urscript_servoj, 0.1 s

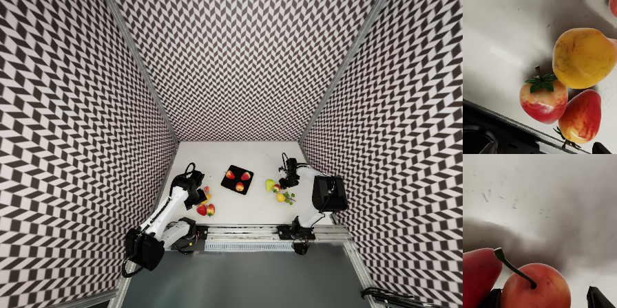R joints -2 95 55 -49 -1 -19, 274 -312 30, 0 -1 -100, 28 -96 1, 58. L joints -17 59 47 -78 -1 -49, 134 264 116, 0 0 -100, 51 -86 0, 67. Camera -118 59 882, 63 1 -78, 0 -100 -1
servoj([-0.0403, 1.6630, 0.9646, -0.8524, -0.0196, -0.3320]) # right
rq_move(94) # right
servoj([-0.3045, 1.0294, 0.8264, -1.3547, -0.0133, -0.8577]) # left
rq_move(67) # left

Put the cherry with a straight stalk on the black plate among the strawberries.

servoj([-0.0195, 1.6788, 0.9511, -0.8214, -0.0245, -0.3092]) # right
rq_move(97) # right
rq_move(64) # left
